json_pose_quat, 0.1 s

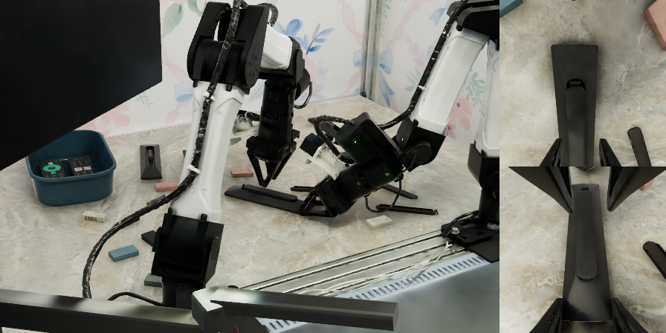R 208 -44 15, 66 43 -62, 55 -84 0, 43. L 286 3 53, 14 3 -99, 54 -84 5, 29. Camera -829 658 639, 80 -44 -40, -48 -88 1
{"right": {"position": [0.208, -0.044, 0.015], "rotation": [0.126, -0.862, -0.258, -0.418], "gripper": 0.043}, "left": {"position": [0.286, 0.003, 0.053], "rotation": [0.006, 0.956, 0.284, 0.069], "gripper": 0.029}}

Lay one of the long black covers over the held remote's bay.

{"right": {"position": [0.209, -0.045, 0.014], "rotation": [0.124, -0.863, -0.258, -0.416], "gripper": 0.032}, "left": {"position": [0.301, 0.015, 0.052], "rotation": [0.009, 0.959, 0.281, 0.031], "gripper": 0.025}}
